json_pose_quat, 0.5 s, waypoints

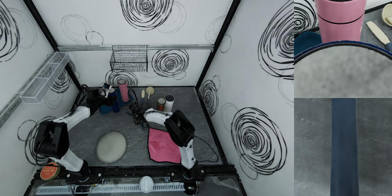R 347 -17 60, 40 12 -91, 34 -94 3, 21. L 467 181 197, 77 -42 -48, -48 -88 1, 64. Camera -133 -56 881, 65 -2 -76, -2 -100 0
{"right": {"position": [0.347, -0.017, 0.060], "rotation": [0.022, -0.961, -0.173, -0.214], "gripper": 0.021}, "left": {"position": [0.467, 0.181, 0.197], "rotation": [0.131, 0.833, -0.208, 0.495], "gripper": 0.064}}

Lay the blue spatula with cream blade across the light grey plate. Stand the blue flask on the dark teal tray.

{"right": {"position": [0.248, 0.051, 0.086], "rotation": [0.080, -0.913, -0.333, -0.220], "gripper": 0.000}, "left": {"position": [0.586, 0.236, 0.210], "rotation": [0.076, 0.833, -0.124, 0.534], "gripper": 0.024}}
